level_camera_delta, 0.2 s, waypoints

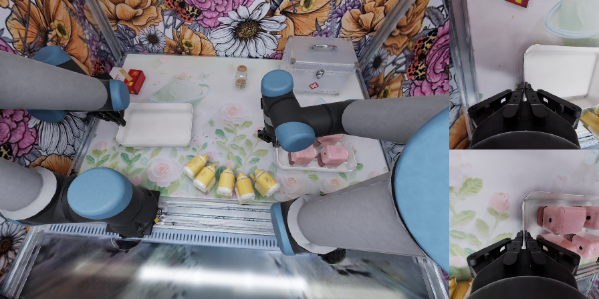R 189 644 369, 22 98 -2, 97 -22 -5, 4. L -388 644 459, 20 98 0, 98 -20 1, 3. Camera 689, 0 88 47, 100 0 0

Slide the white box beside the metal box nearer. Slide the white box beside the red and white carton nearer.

R498500498501500501496 L502499501500502500497
